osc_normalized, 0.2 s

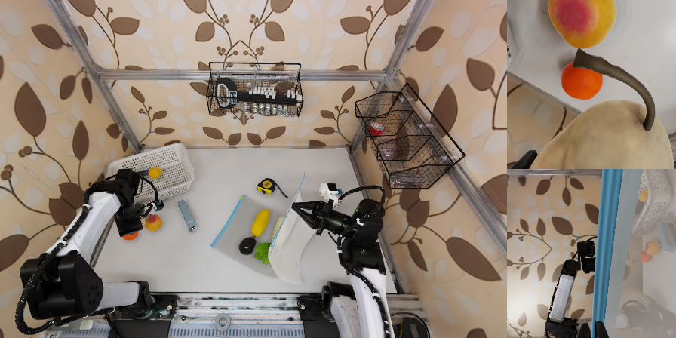R 208 -176 314, 44 90 -3, -1 -3 -100, 3. L 235 385 150, 6 35 -94, -85 -48 -23, 69. Camera -114 -57 882, 63 1 -78, 0 -100 -1

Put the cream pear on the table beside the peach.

[0.000, 0.000, 0.000, 0.000, 0.000, 0.000, 0.98, -0.065, -0.020, -0.076, -0.003, -0.002, 0.054, -0.37]
